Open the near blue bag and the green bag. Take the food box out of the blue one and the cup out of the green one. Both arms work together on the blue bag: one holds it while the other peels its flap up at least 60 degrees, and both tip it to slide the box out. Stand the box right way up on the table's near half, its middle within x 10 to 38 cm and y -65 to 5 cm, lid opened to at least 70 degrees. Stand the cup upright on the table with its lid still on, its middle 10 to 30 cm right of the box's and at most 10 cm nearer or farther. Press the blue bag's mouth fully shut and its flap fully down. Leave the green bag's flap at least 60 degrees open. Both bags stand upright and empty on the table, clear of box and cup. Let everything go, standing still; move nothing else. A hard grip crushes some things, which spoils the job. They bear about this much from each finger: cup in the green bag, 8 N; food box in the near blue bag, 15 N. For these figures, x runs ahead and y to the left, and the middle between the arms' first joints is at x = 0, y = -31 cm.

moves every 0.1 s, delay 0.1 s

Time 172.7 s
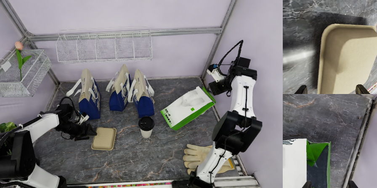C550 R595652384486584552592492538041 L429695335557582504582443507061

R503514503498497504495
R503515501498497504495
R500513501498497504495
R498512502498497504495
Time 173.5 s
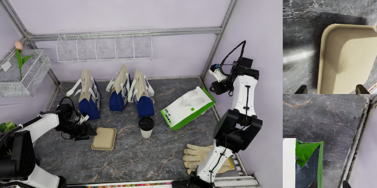C550 R598653385486584552592492539028 L429695335557582504582443507061

R496511500498498504495
R497509499498499503500
R498506498
R499504498
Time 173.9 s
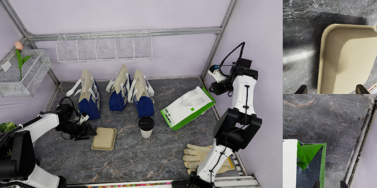C550 R597655385482584551591495540022 L429695335557582504582443507061

R499503498
R500502498
hold
hold
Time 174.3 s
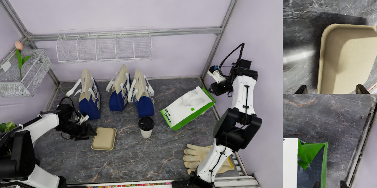C550 R597656385481585550591496541022 L429695335557582504582443507061

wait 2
R496506499501500498500
R493513497501500496500
R493509498502500495500
R499498503506500494500
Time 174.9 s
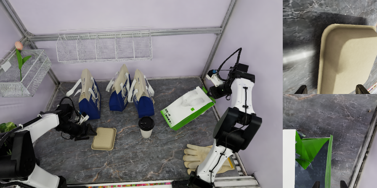C550 R596664382480586546591500541022 L429695335557582504582443507061

R502491508508500493500
R502493507507500494500
R502493506505501495500
R501494505504501495500
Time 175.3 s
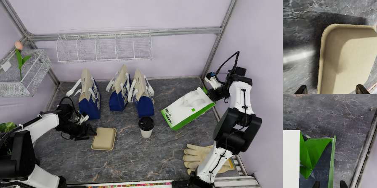C550 R595666382481586548591498541022 L429695335557582504582443507061

R501494504504501496500
R501496504503500496500
R500497503503500496500
R500498502502500496500
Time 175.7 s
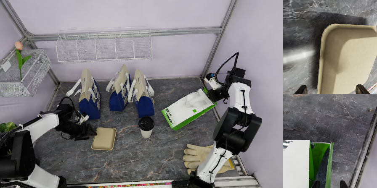C550 R596668383482585549591496541022 L429695335557582504582443507061

R500497501502501497494
R499496500501501497494
R499495500501501497489
R499495500501500497490
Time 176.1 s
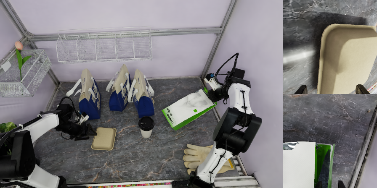C550 R596668384482585550591495541017 L429695335557582504582443507061

R499494500501500497493
R499494500501500497495
R499495500501501498495
R500495500501501498495
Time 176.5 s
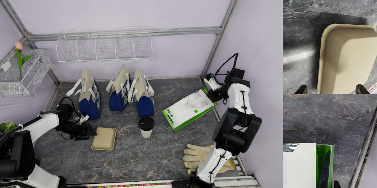C550 R595668384482584551591495541007 L429695335557582504582443507061

R502497501500501498504
R502497502
R502497502
R501497502
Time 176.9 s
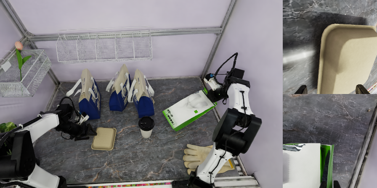C550 R596668383484585550592494540007 L429695335557582504582443507061

R501497502
R501496502
R501497502
R502497502
R501498501
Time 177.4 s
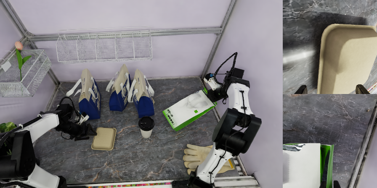C550 R596668383484585550592493540007 L429695335557582504582443507061

hold
hold
hold
R500500501501500500490
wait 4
R499494500
R498488500
R497482499
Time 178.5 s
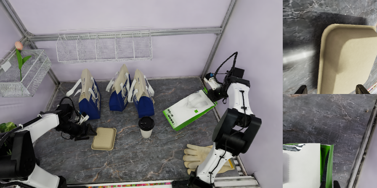C550 R596667384485585550591493540007 L429695335557582504582443507061

R496476499
R495474497
R493475495
R492477494
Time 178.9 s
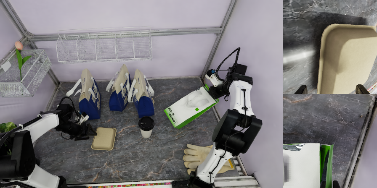C550 R596660385486584553591490540006 L429695335557582504582443507061

R491479493497500502495
R492487493496500502495
R493496494496500503495
R493505494495500503496
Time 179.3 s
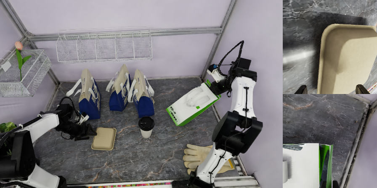C550 R596652385487583555591488540005 L429695335557582504582443507061

R494508494495500503496
R494507494495500503496
R494508494495500503496
R494507494495500503496
R495507495496500503496
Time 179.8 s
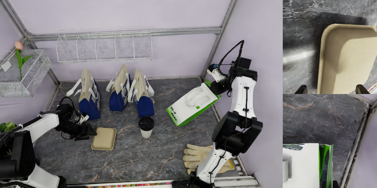C550 R595652384486583554591489540005 L429695335557582504582443507061

R496507496496501502496
R497507497497501502496
R498506498497501502496
R498506499
R499505499
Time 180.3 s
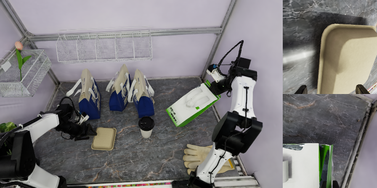C550 R594652384486584553591490540005 L429695335557582504582443507061

R500505500
R501504500
R501504501
R501504501
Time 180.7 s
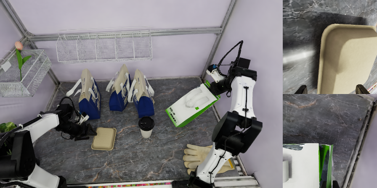C550 R594653383485584552591491540005 L429695335557582504582443507061

R501504501
R501503500
R500503500
R500503500
R500503500
R500502500
R500502500
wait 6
R488492494
R476484489
R464478484
R458469480
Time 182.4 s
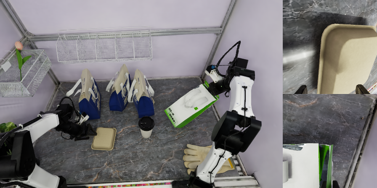C550 R591654383484586549591494540005 L429695335557582504582443507061

R462458480506501498496
R466453481509502496496
R467457482509503496496
R465463483508503497496
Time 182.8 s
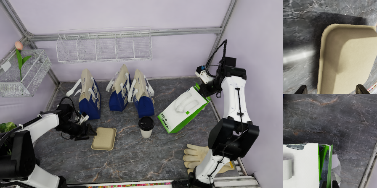C550 R576650376482588545590497543004 L429695335557582504582443507061

R465468483508504498497
R466473483507504499497
R476478488507504500497
R478483490505504501497
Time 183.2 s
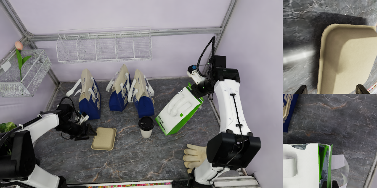C550 R564643370485587547590492544004 L429695335557582504582443507061

R481487492505504502497
R479488491505503502497
R482489492504503503497
R484492494504503504497
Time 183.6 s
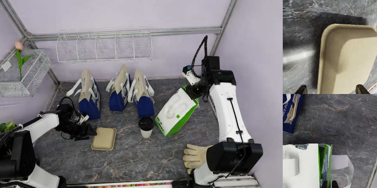C550 R558641368487586549590490543004 L429695335557582504582443507061

R487494495503503504497
R487494495503503504497
R489495497503503504497
R490496497503503504497
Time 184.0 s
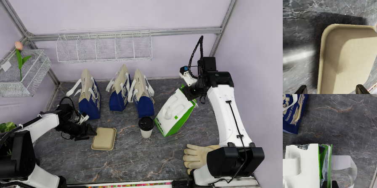C550 R555640366487586549590489543003 L429695335557582504582443507061

R490497497502503504498
R489497497502502504497
R489498497502502503498
R491498497502502504498
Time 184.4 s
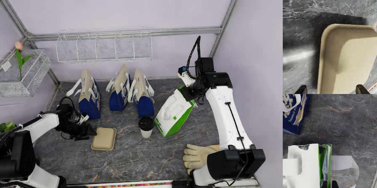C550 R553640365487586550590489542003 L429695335557582504582443507061

R493499498502502504498
R496499500502502504498
R496499500502502503498
R497499500501502503498
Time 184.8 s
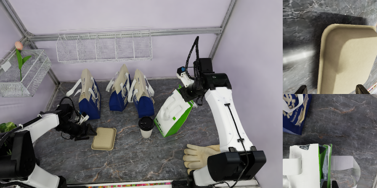C550 R551640364487585550590489542003 L429695335557582504582443507061

R497499500501502503498
R497499501501502504498
R497499501501502504498
R497499501501502503498
R497499501501502503498
R497499500501502503498
R497499500501502503498
R498499501501502503498
R497499501501502503498
R498496501502502502498
R498492501503502500498
R498492500505502495498
R498492500507502491498
R499495500508502488498
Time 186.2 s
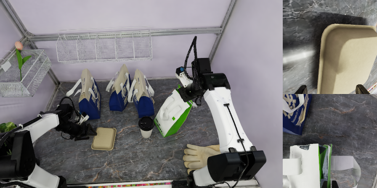C550 R550639364489585551590487542003 L429695335557582504582443507061

R503497501509502486498
R508500504508503488498
R512503507507504491498
R513503507505504494498
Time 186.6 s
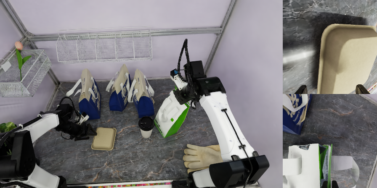C550 R546639362493584554587479544003 L429695335557582504582443507061

R512502507504504495498
R511502506503504496498
R510502506503504496498
R510502506503504496498
R510502506503504496498
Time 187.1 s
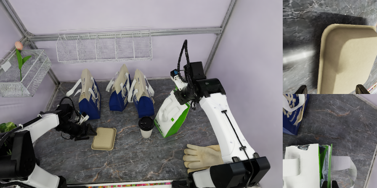C550 R547639362496583556587476543003 L429695335557582504582443507061

R510502506503504497498
R510502506502504497497
R509502505502504497497
R509502505502504497497
R509502505502503497497
R509502505502503497497
R509502505502503497497
R509502505502503497497
R509502505502503497497
R509502505502503497497
R509502505502503497497
R506495504502503497497
R503488503502503497497
R505483504503503496497
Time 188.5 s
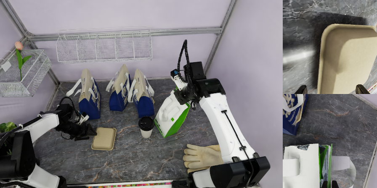C550 R547639363497583556587475542003 L429695335557582504582443507061

R509479503504503495497
R512480502506503494497
R515482501507503493497
R514486501508503494497
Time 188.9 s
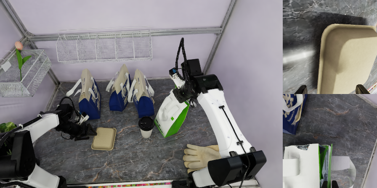C550 R547638364499584554587474542004 L429695335557582504582443507061

R514490501508503494497
R514493501508503494497
R514494502507503494497
R513497504506503494497
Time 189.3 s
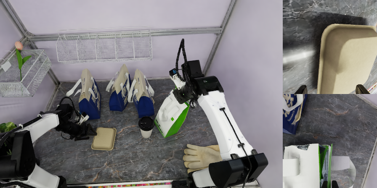C550 R547639363499583555587473542004 L429695335557582504582443507061

R513500505506503494497
R513502505506502495497
R511502506505502495497
R510501507504502495497
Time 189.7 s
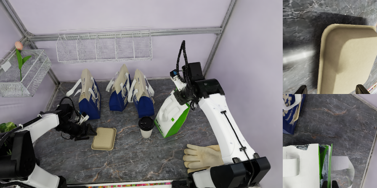C550 R548639362500582557587472541004 L429695335557582504582443507061

R509501508503502496497
R510501508503502496497
R509501508503502496497
R509501508503502496497
R509501508503502496497
R509501508503502496497
R509501508503502496497
R509501508503502496497
R509501507503502496497
R509501507503502496497
R509501507503502496497
R509501507503502497497
R509501507503502497497
R508492507503502497497
R508483507503502497497
R510475508503502497497
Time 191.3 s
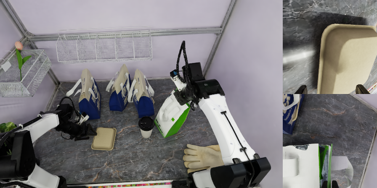C550 R548639362501582558586471541004 L429695335557582504582443507061

R512469506504502497497
R515466503506501497497
R518463503508501498497
R516466504510502499497
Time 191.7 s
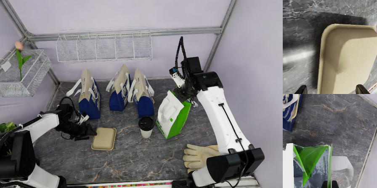C550 R549637364503585552586471543004 L429695335557582504582443507061

R510469506511501500497
R506473506511500500497
R505473507512500500497
R505472508513501500497
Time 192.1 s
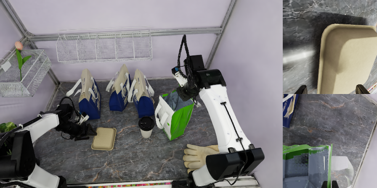C550 R551636363504586550585471543004 L429695335557582504582443507061

R505471509513501501497
R505472508513501501497
R504476507511501501497
R501484503508500500497
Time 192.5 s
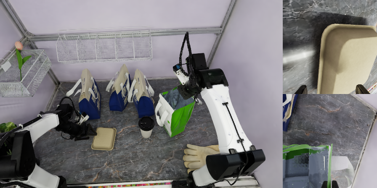C550 R552632365504583555586469541004 L429695335557582504582443507061

R499491502504500500497
R499497502
R499501501
R500503501
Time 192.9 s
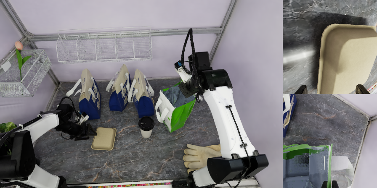C550 R552628365504580560586467539004 L429695335557582504582443507061

R500504501
R500504501
R500504500
R500504501
R500504501
R500504500
R500503500
R500502500
